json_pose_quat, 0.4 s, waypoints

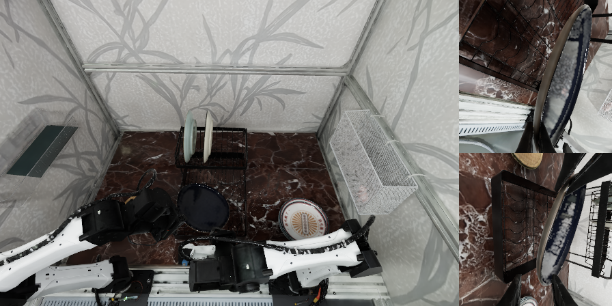R 88 -23 229, 70 31 -64, 67 1 74, 32. L 137 83 233, 37 -49 -79, 51 -60 62, 6. Camera -128 -59 883, 64 0 -77, 1 -100 1
{"right": {"position": [0.088, -0.023, 0.229], "rotation": [0.182, 0.590, 0.685, 0.386], "gripper": 0.032}, "left": {"position": [0.137, 0.083, 0.233], "rotation": [0.311, 0.889, 0.321, 0.097], "gripper": 0.006}}

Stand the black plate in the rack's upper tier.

{"right": {"position": [0.107, -0.011, 0.215], "rotation": [0.180, 0.592, 0.677, 0.397], "gripper": 0.024}, "left": {"position": [0.136, 0.083, 0.231], "rotation": [0.309, 0.890, 0.321, 0.097], "gripper": 0.000}}
